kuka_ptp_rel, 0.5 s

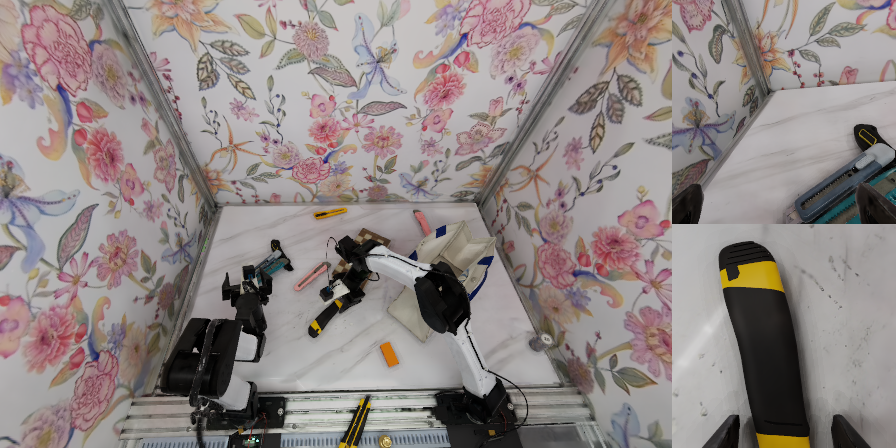R joints 38 135 106 -58 -35 -85, 294 62 24, -32 47 -82, 82 57 1, 58. L joints -5 91 10 74 -26 12, 351 348 121, 93 35 -10, 32 -92 -24, 96. Camera -89 79 899, 63 -2 -77, -2 -100 1

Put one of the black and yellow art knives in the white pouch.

R: PTP_REL {A1 0.03, A2 -0.03, A3 -0.04, A4 -0.01, A5 -0.02, A6 0.05}
R: GRIP(57.6)
